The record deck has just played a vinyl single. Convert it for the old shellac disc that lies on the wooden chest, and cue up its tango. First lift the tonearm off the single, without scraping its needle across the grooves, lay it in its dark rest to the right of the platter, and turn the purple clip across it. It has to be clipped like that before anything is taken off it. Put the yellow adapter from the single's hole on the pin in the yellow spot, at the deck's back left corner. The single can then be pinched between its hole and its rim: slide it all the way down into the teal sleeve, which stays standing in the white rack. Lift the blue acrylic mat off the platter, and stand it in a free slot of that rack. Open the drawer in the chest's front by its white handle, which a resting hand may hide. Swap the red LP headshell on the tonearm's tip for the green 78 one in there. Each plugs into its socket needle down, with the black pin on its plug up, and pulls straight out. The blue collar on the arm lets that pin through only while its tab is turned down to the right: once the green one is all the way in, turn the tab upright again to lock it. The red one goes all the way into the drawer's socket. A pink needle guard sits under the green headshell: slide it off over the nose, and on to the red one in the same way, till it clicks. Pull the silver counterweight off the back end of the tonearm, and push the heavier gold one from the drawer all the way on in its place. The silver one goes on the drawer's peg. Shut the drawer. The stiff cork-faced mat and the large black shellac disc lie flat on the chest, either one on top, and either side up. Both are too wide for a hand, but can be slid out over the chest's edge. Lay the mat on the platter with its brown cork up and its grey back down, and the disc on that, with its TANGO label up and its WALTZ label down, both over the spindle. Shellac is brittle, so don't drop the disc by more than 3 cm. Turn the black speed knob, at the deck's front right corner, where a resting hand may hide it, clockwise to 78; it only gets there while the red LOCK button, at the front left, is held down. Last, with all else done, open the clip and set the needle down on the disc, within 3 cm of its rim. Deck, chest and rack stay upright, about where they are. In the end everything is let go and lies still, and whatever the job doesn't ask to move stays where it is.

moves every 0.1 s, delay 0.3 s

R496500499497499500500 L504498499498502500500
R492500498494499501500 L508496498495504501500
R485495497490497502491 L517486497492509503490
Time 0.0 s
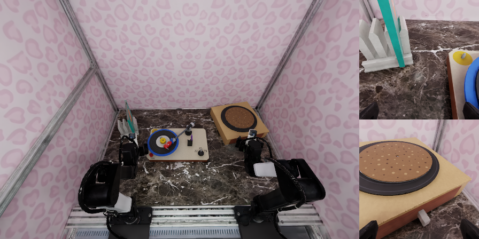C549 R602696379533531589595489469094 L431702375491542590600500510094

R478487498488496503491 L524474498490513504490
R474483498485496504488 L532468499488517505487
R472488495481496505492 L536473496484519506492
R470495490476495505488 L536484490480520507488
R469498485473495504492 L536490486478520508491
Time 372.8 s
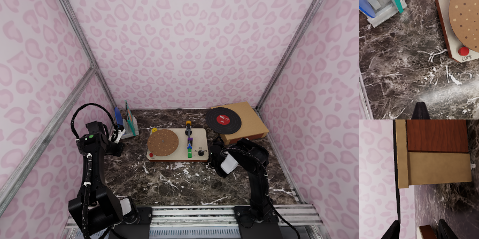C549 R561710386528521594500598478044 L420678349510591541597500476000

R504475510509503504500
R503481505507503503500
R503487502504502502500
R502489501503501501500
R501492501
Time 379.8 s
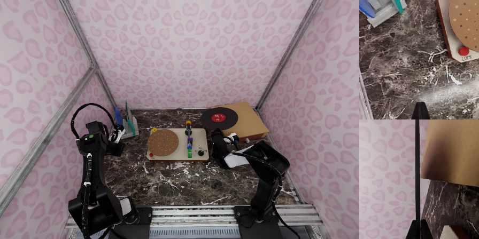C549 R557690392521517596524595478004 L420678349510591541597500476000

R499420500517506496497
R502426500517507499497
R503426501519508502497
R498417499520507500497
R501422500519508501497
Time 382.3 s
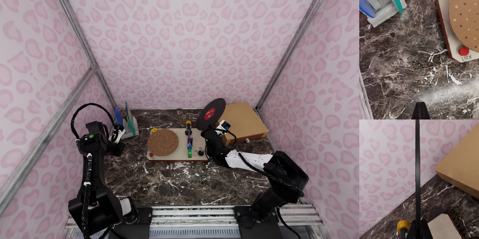C549 R541671386511520597576561479004 L420678349510591541597500476000

R504421497520508506497
R505427497519508508497
R502434494516506502497
R496438492513505495497
R489435489512502489497
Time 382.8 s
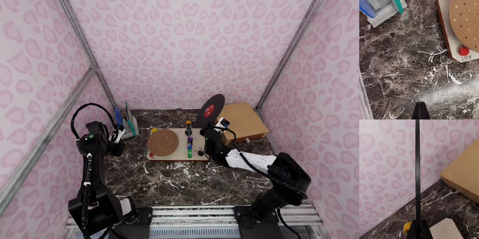C549 R539664385511516598579558482004 L420678349510591541597500476000

R487431488512501488497
R489433487512502486497
R491436488512502486497
R491439488512502485497
R492442488512502485497
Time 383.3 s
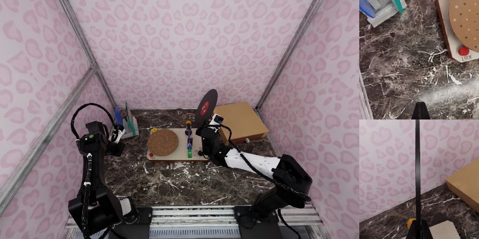C549 R532657382506514599591540489004 L420678349510591541597500476000

R491443488512503485497
R491445488512503486497
R490448488512502486497
R489453489511502486497
R488458490511502486497
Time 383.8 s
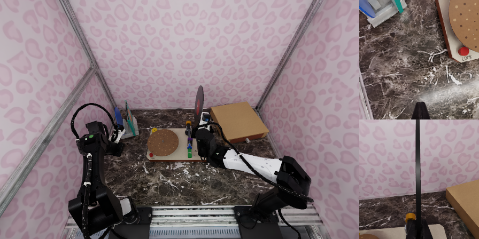C549 R523651377500513599600507499004 L420678349510591541597500476000

R487461491511502486497
R486466491511502486497
R486469491511502486497
R485469491512502487497
R485468492512502488497
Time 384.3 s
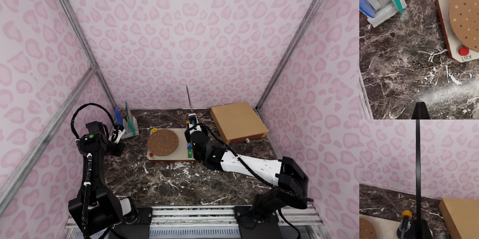C549 R514647372494511599596475509004 L420678349510591541597500476000

R485468492513503489497
R485467492514503491497
R485469492514502492497
R485471492514502492497
R485473493514502492497
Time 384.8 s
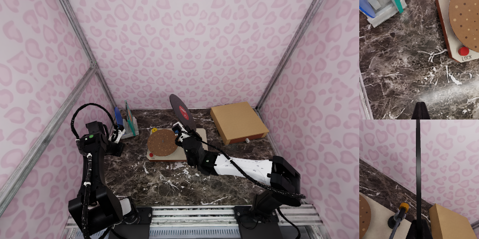C549 R505652367488513598579441518004 L420678349510591541597500476000

R484475493514502493497
R484479492514502493497
R483481492515502493497
R483484492515502493497
R484488492515502493497
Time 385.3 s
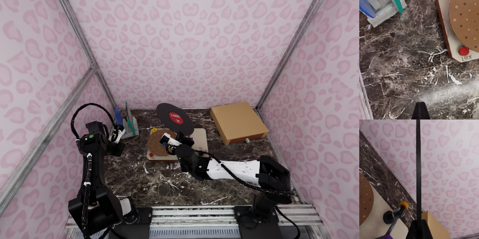C549 R495659362482513597553417521004 L420678349510591541597500476000

R485492492514502493497
R485495492514502493497
R485498491514502493497
R485501491514502493497
R493489495512504501497
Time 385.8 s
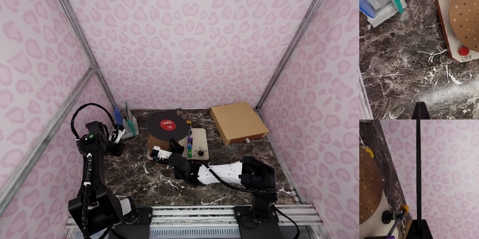C549 R485669358476512596522404517004 L420678349510591541597500476000

R495489496512504503497
R495491497512504505497
R495493498511505507497
R498501498509505509497
R501500500508506513497
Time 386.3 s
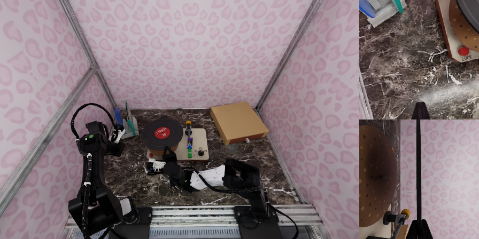C549 R478681354471512595494401511004 L420678349510591541597500476000

R504495502508507517497
R505487502507507518497
R506484502507507518497
R507481502507507519497
R507483502507507519497
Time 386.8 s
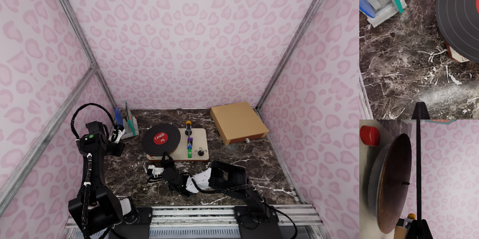C549 R475695353470512595483402507004 L420678349510591541597500476000

R508484502506507518497
R508482502506507518497
R508482502505507517497
R508484502505507516497
R508487501505507515497
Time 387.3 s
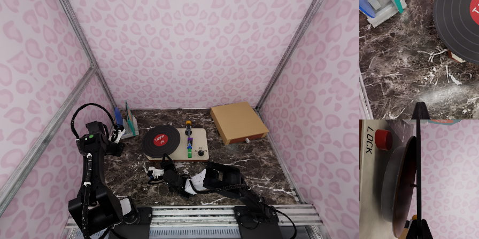C549 R475699353470510595485401506004 L420678349510591541597500476000

R508489501505507515497
R508488501504507514497
R508487502504507512497
R508487502504507511497
R508487501503506511497
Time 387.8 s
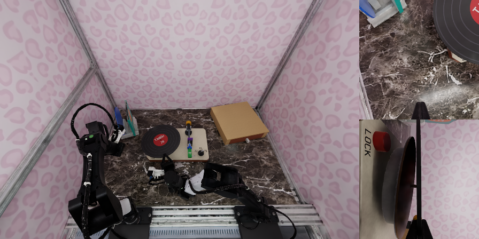C549 R475699353470508595489401505004 L420678349510591541597500476000

R508487501503506511497
R508487502503507511497
R508487502503506511497
R507487502503506511497
R505486502503504510497
R503486502503502509497
R500486501502501508497
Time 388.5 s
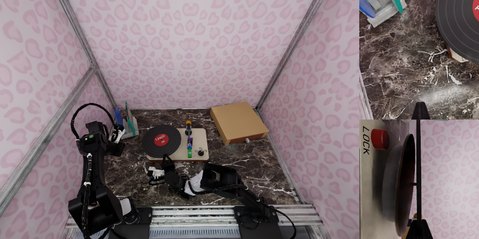C549 R476700353472506596491400504004 L420678349510591541597500476000

R498487500502499507497
R497490500501499505497
R497492500501498504497
R497494500
R497495500
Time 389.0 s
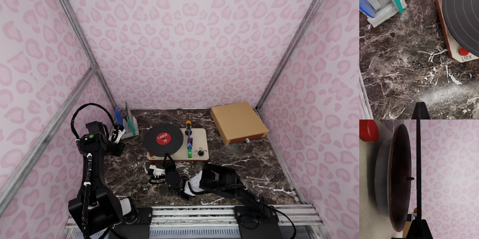C549 R478698353476503597497400502004 L420678349510591541597500476000

R498497500
R498497500
R498498500
R499498500
R499498500
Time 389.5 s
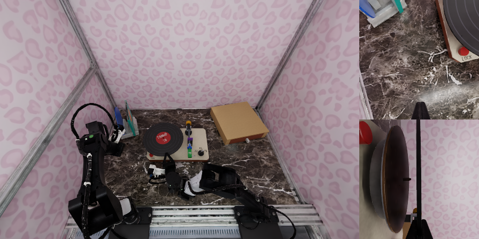C549 R478697353476502597499400502004 L420678349510591541597500476000

R500498500
R500498500
R500498501
R500498500
R500500499
R500503499
R500506498
R500508497
R499508497
R500509497
R500509497
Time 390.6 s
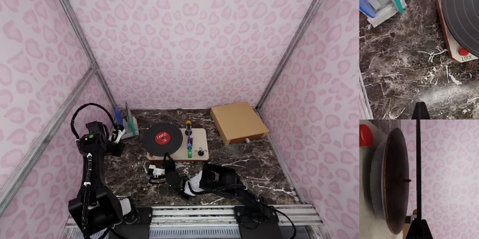C549 R477697353475502597500400502004 L420678349510591541597500476000

R500510497
R500513497
R499515497
R499518497
R499519498
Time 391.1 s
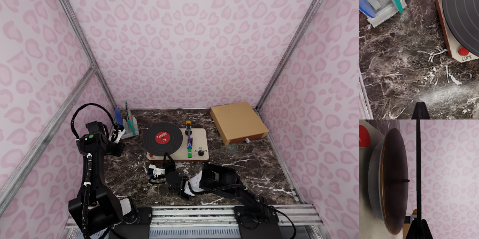C549 R477696353475501597501400501004 L420678349510591541597500476000

R499516498
R499514499
R499513499
R499514499
R499514499
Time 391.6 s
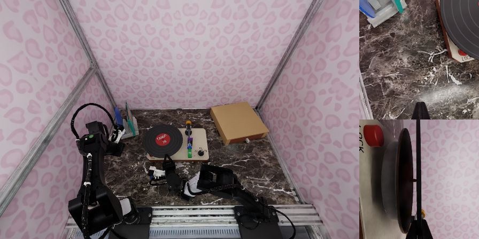C549 R477701353474502597500400502004 L420678349510591541597500476000

R500513499
R500513499499501497497
R500513499499501497497
R500513499499501497497
R500513499499500497497
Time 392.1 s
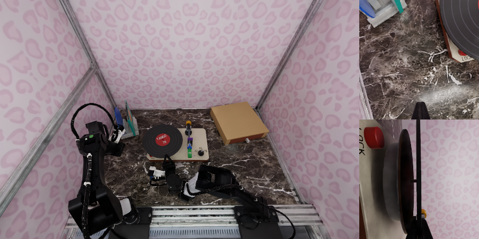C549 R477701353475500597502400501004 L420678349510591541597500476000

R501512499499500496497
R501512499499500496497
R501511500499500496497
R501508501499500496497
R501502501
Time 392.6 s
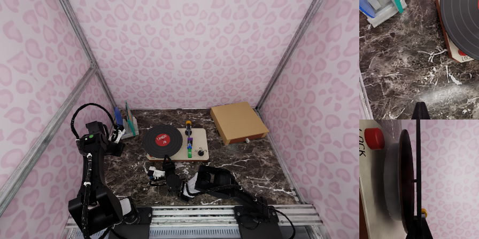C549 R477702352475500597503400501004 L420678349510591541597500476000

hold
hold
R500499501500500499524
R500499500500500499524
R500499500500500499517
hold
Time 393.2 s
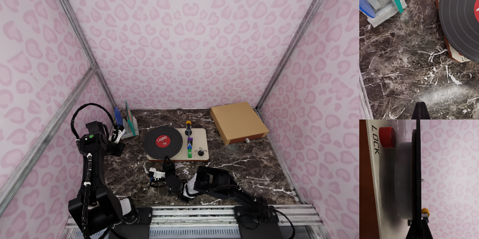C549 R477705352475501597500400502007 L420678349510591541597500476000

R500498500
R500497500
R502497493
R505497486
R508489480
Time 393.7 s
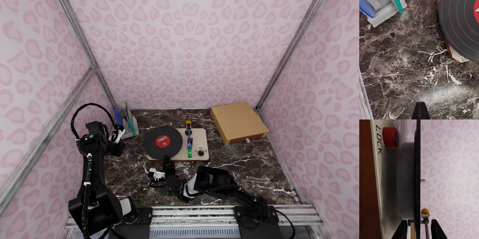C549 R477705352475502597499400502027 L420678349510591541597500476000

R509479473
R507457476500501502500
R507443482499501501500
R511449494495502500500
R515465501490502498500
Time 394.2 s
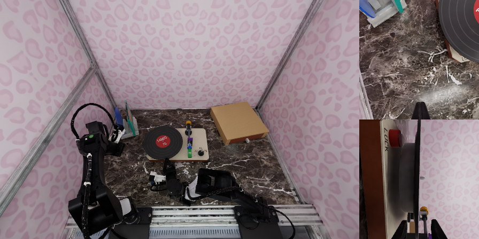C549 R478703346473503596498400502027 L420678349510591541597500476000

R518488507485502495500
R519504510482501493500
R521509514479500493500
R521507516477500495500
R520501516474500497500
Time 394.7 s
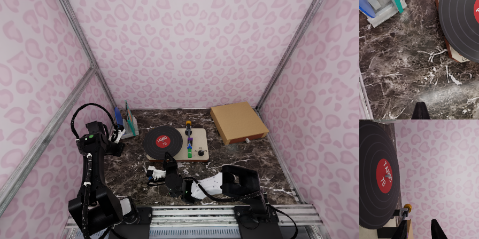C549 R480680344473508596504401509027 L420678349510591541597500476000

R521498516472500499500
R523500515471499498500
R525504513470499497500
R525507511470499497500
R524507510470499498500
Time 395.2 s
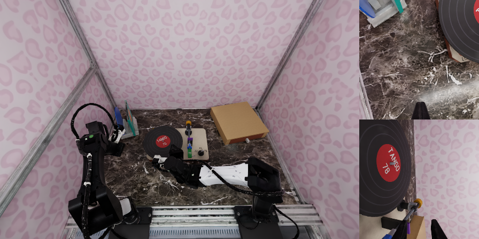C549 R488677353474534590502407536027 L420678349510591541597500476000

R524507509470498498500
R524506509470498498500
R524506508470498499500
R522509507470498498500
R521518506469498497500
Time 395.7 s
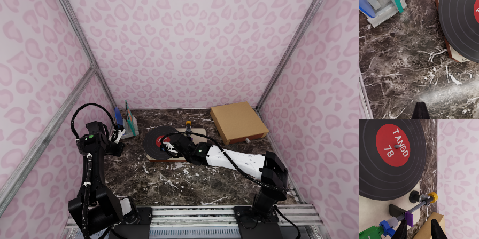C549 R497675362475563574503424565027 L420678349510591541597500476000

R521526505468497496500
R522531504467497495500
R522530504468497494500
R517530503472497492500
R515531499475496490500
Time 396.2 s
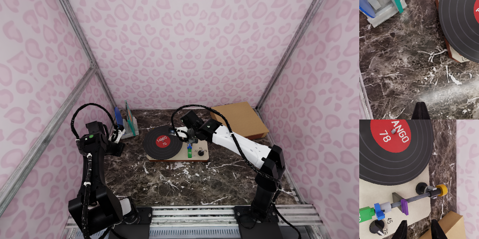C549 R507672371474582552507448585027 L420678349510591541597500476000

R511529492481496490500
R509528490483496490500
R508527491486496490500
R506525496487497491500
R506525495488497491500
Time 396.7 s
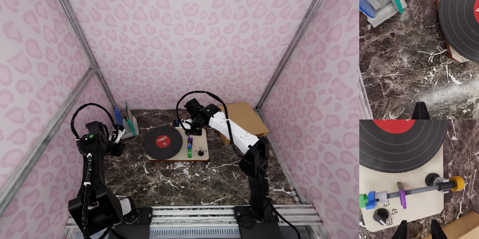C549 R513678378479593530507471595027 L420678349510591541597500476000

R507524495490498492500
R507523493491498493500
R506522493492498494500
R504523495492498494500
R503522496493498495500
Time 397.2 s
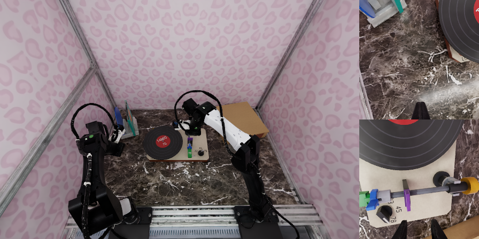C549 R513682378484596522503479598027 L420678349510591541597500476000

R503519496493498495500
R504516495494498496500
R504514495494498496500
R504515494495498496500
R504515494495498496500
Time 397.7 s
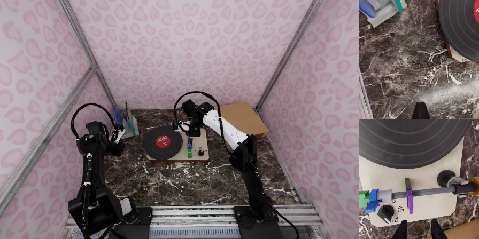C549 R513684378487597519503482598027 L420678349510591541597500476000

R503513495495498497500
R502512496496499497500
R502508497497499498500
R501502499
R500497500
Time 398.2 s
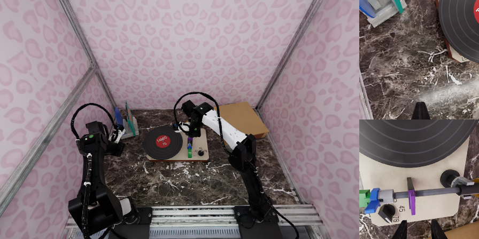C549 R514687377489598516501485599027 L420678349510591541597500476000

R500497500
R500497500
R500497501
R500497501
R500497501
R499497501
R499497500
R499497500
R499497500
R499497500
R499497500
R500497501
R500498501
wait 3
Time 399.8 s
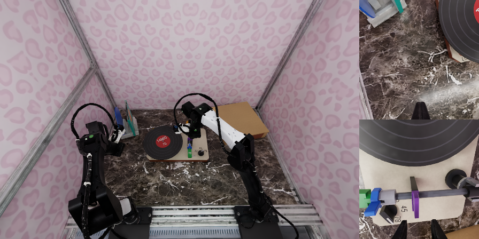C549 R514689377490599513500487599027 L420678349510591541597500476000

R500501500
R500504500
R500507500501501501500
R501510500
R500510500
R499506502
R499504502
R499504502
R499505502
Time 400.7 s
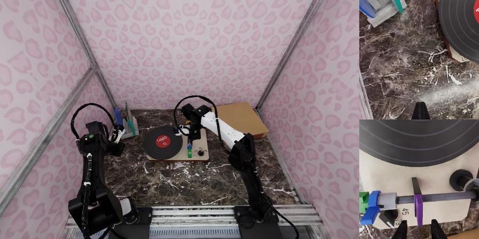C549 R515692376491599512500488599027 L420678349510591541597500476000

R500504501
hold
hold
R500497501
R501497500
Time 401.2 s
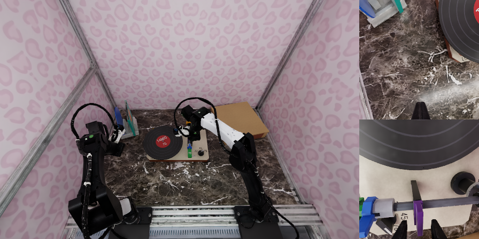C549 R514695376490599513500487599027 L420678349510591541597500476000

R501498500500501500495
R501500500500501500495
R500501500500501500492
R500501500500501500492
R500501500500501499492
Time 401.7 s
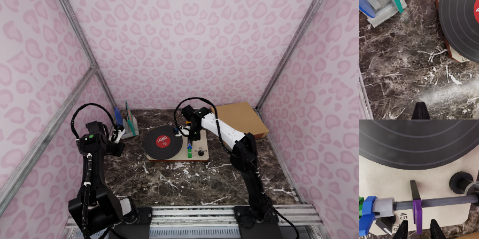C549 R514694377489598514500486599024 L420678349510591541597500476000

R500500500500500500493
R500500500500500500494
R500500500500500499495
R500500500500500499495
R500500500500500500495
